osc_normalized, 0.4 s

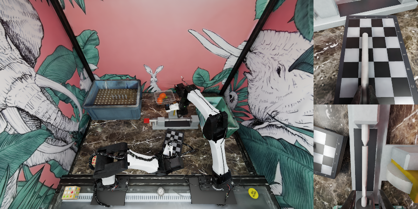R 401 -115 139, -1 13 -99, 100 3 -1, 32. L 167 -34 56, 72 -22 -66, -29 -96 1, 11. Camera -120 43 879, 64 0 -77, 0 -100 0

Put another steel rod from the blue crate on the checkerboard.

[0.000, 0.000, 0.000, 0.000, 0.000, 0.000, 0.18, -0.002, -0.008, 0.000, -0.003, 0.000, -0.005, 0.07]
